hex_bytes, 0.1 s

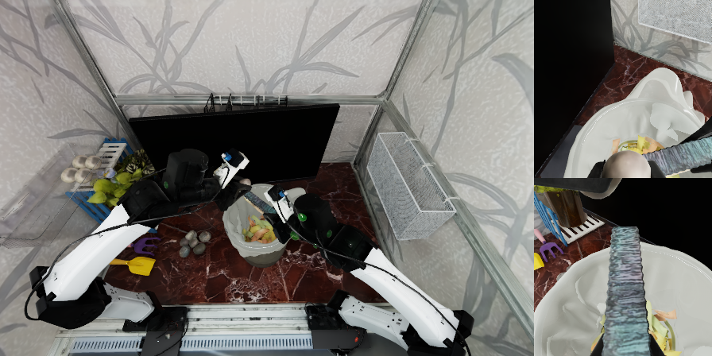R 10 553 334, -66 46 60, 67 0 74, 23. L -62 475 379, 71 47 52, 57 5 -82, 28. Camera 894, 0 76 65, 100 0 0

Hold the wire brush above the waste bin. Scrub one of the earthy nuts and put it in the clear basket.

800800800800800800FFF800800800800800800FFF
